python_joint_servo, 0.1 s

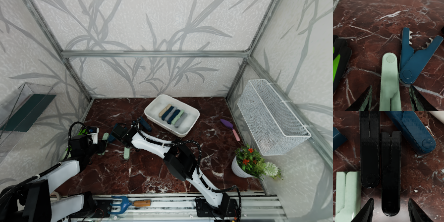R joints 59 137 119 -54 25 50, 334 110 52, 48 1 -87, 8 -100 3, 46. L joints 10 73 22 10 8 6, 326 335 56, 76 -1 -65, -1 -100 1, 53. Camera -47 -60 795, 64 0 -77, -1 -100 0
right.servo_j([1.024, 2.400, 2.071, -0.945, 0.428, 0.870])
right.gripper.move(0.046)
left.servo_j([0.173, 1.276, 0.387, 0.182, 0.136, 0.107])
left.gripper.move(0.053)

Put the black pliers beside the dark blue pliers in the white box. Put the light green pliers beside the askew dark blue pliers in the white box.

right.servo_j([1.020, 2.390, 2.007, -0.876, 0.417, 0.870])
left.servo_j([0.177, 1.336, 0.332, 0.283, 0.136, 0.112])
